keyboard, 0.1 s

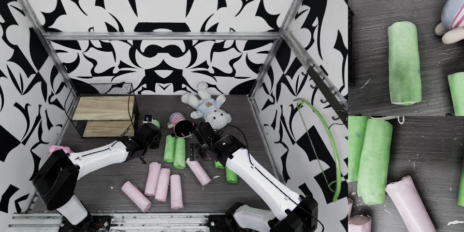R 124 723 372, -11 90 43, 99 8 9, 69. L -106 783 491, 8 68 73, 99 1 -13, 66. Camera 899, 1 79 62, 100 -2 0

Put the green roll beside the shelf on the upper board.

R> d2 s1 L> d1 f2 w1
